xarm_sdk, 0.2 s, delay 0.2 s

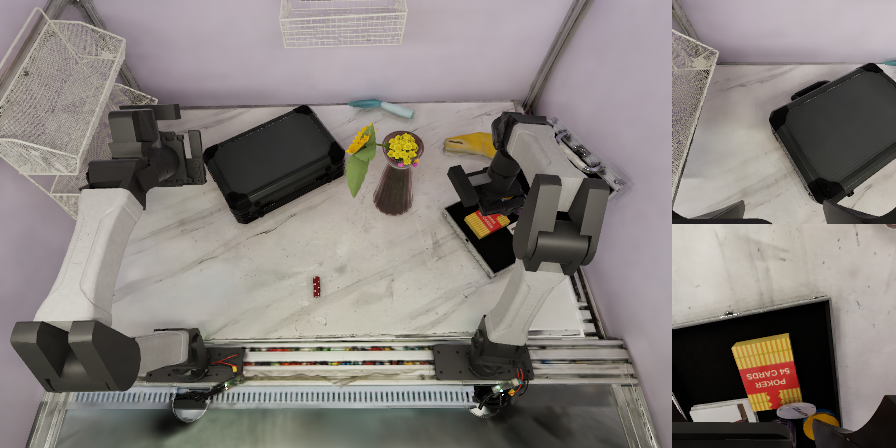R 353 -392 80, -5 1 -100, 97 26 -5, 62. L 339 308 230, 74 2 -67, 2 -100 -1, 74. Camera -144 -16 887, 48 2 -88, -1 -100 -2
right.set_servo_cartesian([352.7, -392.1, 80.3, -177.3, -1.1, 104.9])
right.set_gripper_position(716)
left.set_servo_cartesian([339.3, 308.0, 230.4, -179.1, -47.9, 0.4])
left.set_gripper_position(850)

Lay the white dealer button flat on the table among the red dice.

right.set_servo_cartesian([371.4, -411.3, 78.6, -176.9, -0.1, 105.9])
right.set_gripper_position(733)
left.set_servo_cartesian([339.3, 308.1, 230.3, -179.1, -47.9, 0.4])
